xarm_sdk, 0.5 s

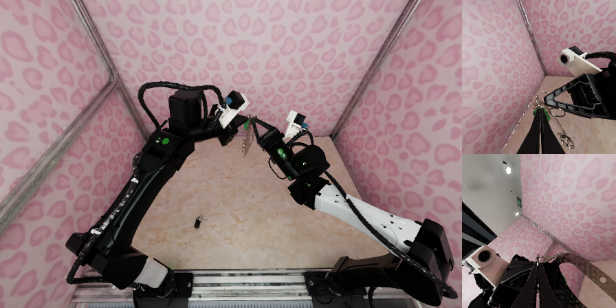R 361 -14 456, 71 58 40, 58 -16 -80, 2. L 366 22 460, 52 -83 -20, -83 -44 -33, 2. Camera -49 60 800, 64 0 -77, -1 -100 -1
right.set_servo_cartesian([361.3, -13.6, 455.8, -63.2, -27.0, -63.3])
right.set_gripper_position(15)
left.set_servo_cartesian([366.3, 21.8, 460.0, -121.8, -67.2, -118.3])
left.set_gripper_position(15)

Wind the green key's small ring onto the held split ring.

right.set_servo_cartesian([370.9, -10.9, 453.9, -53.4, -35.3, -59.3])
right.set_gripper_position(0)
left.set_servo_cartesian([368.1, 23.7, 460.0, -121.9, -66.9, -117.3])
left.set_gripper_position(3)
